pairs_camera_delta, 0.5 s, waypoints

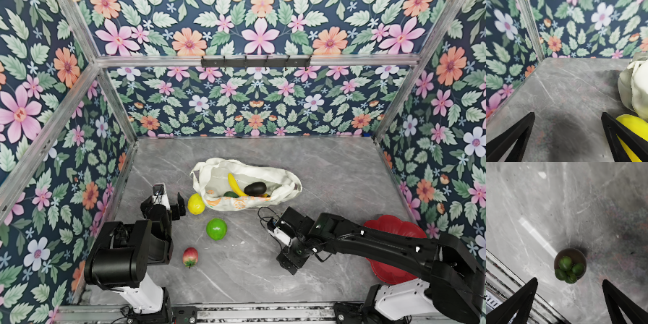R 153 290 807, -16 52 84, 65 -58 48, 89. L -283 129 923, -19 -55 81, 98 -10 17, 95. Camera 882, 0 -63 -78

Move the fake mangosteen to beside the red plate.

R: position x=+3 y=+3 z=+0 rotation rx=-0.9 ry=+0.8 rz=-0.1 grip=-1 | L: position x=+0 y=+0 z=+0
